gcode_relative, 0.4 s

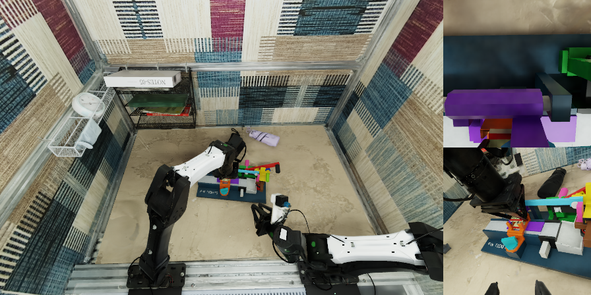R 181 -57 168, 87 43 -26, 30 -86 -42, 29. L 365 47 85, 22 -5 -97, -14 -99 1, 35. Camera -109 69 863, 63 0 -78, -2 -100 -1

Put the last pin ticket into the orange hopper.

T1 G91 G1 X0.0 Y0.0 Z0.0 A0.0 B0.0 C0.0 S29.0
T2 G91 G1 X0.6 Y0.2 Z7.5 A0.5 B3.9 C0.1 S32.1
